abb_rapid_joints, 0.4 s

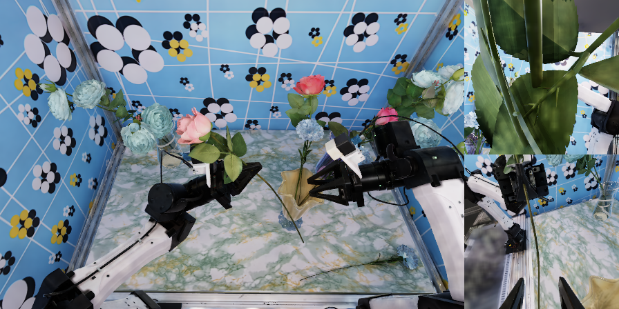R joints 10 79 100 -86 -65 -48, 212 -115 392, 3 93 -37, 96 -12 -24, 36. L joints -36 70 48 60 39 -34, 215 21 457, 13 -87 48, -99 -9 11, 0. Camera -114 67 888, 64 0 -77, 1 -100 0
T_ROB_R: MoveAbsJ [10.3,78.9,99.9,-85.6,-65.5,-47.9], vmax, fine, tool0;
T_ROB_R: g_MoveTo 35.7;
T_ROB_L: MoveAbsJ [-35.5,69.6,47.8,60.3,39.0,-33.6], vmax, fine, tool0;
T_ROB_L: g_MoveTo 0.5;

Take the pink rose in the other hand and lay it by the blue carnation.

T_ROB_R: MoveAbsJ [19.7,78.1,96.6,-70.6,-65.4,-40.6], vmax, fine, tool0;
T_ROB_R: g_MoveTo 36.5;
T_ROB_L: MoveAbsJ [-35.6,69.2,46.4,60.7,39.6,-34.5], vmax, fine, tool0;
T_ROB_L: g_MoveTo 0.0;
